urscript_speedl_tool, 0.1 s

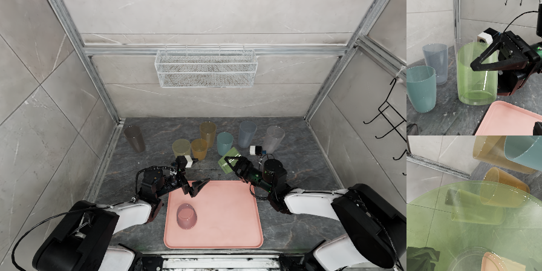R 112 644 390, -74 21 64, 38 92 13, 77. L -9 611 338, 89 7 46, 46 -6 -88, 92. Camera 800, 0 77 64, 100 0 0

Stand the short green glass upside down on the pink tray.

speedl(in_tool([-0.043, -0.051, 0.013, 0.16, 0.04, 0.45]), a=5) # right
rq_move(156) # right
speedl(in_tool([0.006, -0.001, 0.004, -0.03, 0.02, -0.02]), a=5) # left
rq_move(1) # left
